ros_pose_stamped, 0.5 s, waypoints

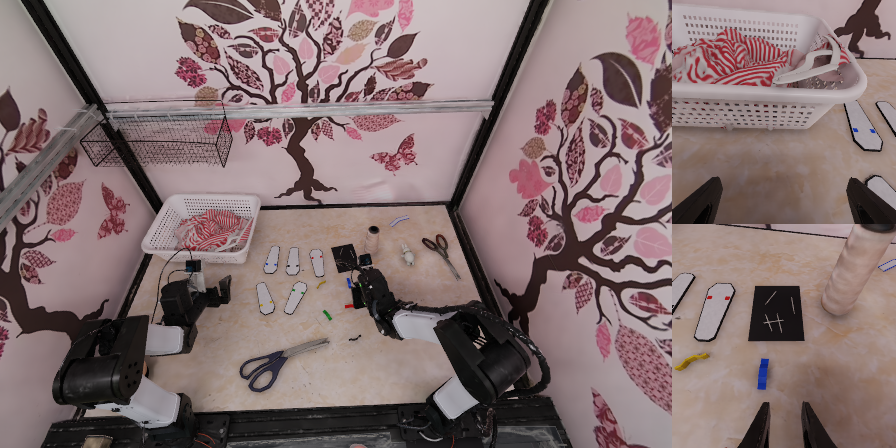R 352 -147 72, 79 15 -59, 20 -98 1, 25. L 379 302 82, 92 -12 -38, -10 -99 7, 94. Camera -128 -49 894, 66 -3 -75, -4 -100 0
right_pose: {position: {x: 0.3525, y: -0.1468, z: 0.0722}, orientation: {x: -0.887, y: -0.090, z: -0.450, w: 0.041}}
right_gripper: {position: 0.0247}
left_pose: {position: {x: 0.3791, y: 0.3021, z: 0.0821}, orientation: {x: 0.831, y: -0.024, z: 0.552, w: 0.056}}
left_gripper: {position: 0.0938}

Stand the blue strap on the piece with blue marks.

right_pose: {position: {x: 0.3611, y: -0.1287, z: 0.0665}, orientation: {x: -0.887, y: -0.068, z: -0.455, w: 0.033}}
right_gripper: {position: 0.0242}
